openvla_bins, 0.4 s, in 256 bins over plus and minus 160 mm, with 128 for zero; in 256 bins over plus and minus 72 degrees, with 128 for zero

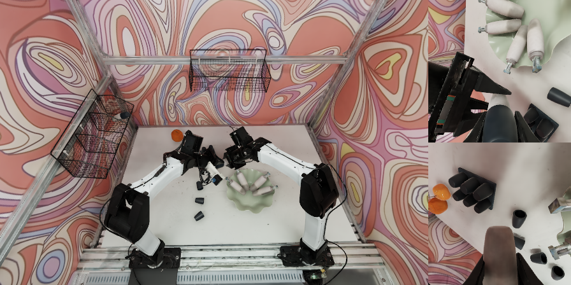R 59 90 899, -46 32 83, 42 90 -11, 32. L 26 96 846, 73 18 66, -54 74 40, 31. Camera 896, -1 -63 -78

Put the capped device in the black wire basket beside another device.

127 129 128 128 127 128 160 130 129 127 128 128 129 0
